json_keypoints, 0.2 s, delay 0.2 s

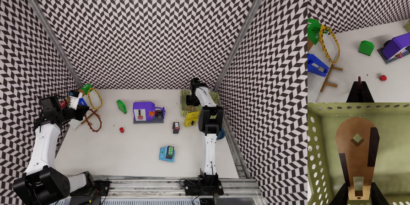R 526 -323 62, 22 -5 -97, -15 -99 2, 35. L 353 335 263, 76 -34 -55, -36 -93 8, 4. Camera -111 -40 878, 63 0 -78, -1 -100 0
{"right": {"points": [499.8, -316.5, 179.1, 530.2, -295.7, 61.6, 521.9, -350.5, 62.8]}, "left": {"points": [262.1, 375.9, 329.7, 349.0, 323.7, 264.4, 357.6, 345.9, 262.4]}}

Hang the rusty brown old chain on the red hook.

{"right": {"points": [500.6, -321.0, 148.4, 520.5, -299.7, 29.5, 514.2, -347.8, 29.8]}, "left": {"points": [260.0, 453.2, 328.8, 358.1, 420.3, 267.1, 362.3, 439.9, 266.7]}}
